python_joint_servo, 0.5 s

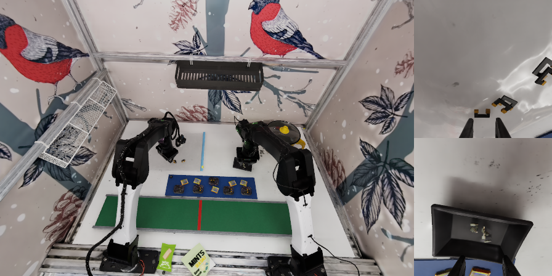R joints 21 132 114 -72 1 21, 418 -150 52, -1 -1 -100, -1 -100 1, 34. L joints -8 134 110 -66 1 32, 442 237 23, -2 0 -100, -65 -76 1, 23. Camera -82 29 809, 66 2 -75, 4 -100 1
right.servo_j([0.365, 2.310, 1.992, -1.264, 0.018, 0.361])
right.gripper.move(0.034)
left.servo_j([-0.143, 2.337, 1.918, -1.159, 0.017, 0.563])
left.gripper.move(0.023)

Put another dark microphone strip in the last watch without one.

left.servo_j([-0.141, 2.340, 1.886, -1.125, 0.009, 0.539])
left.gripper.move(0.024)
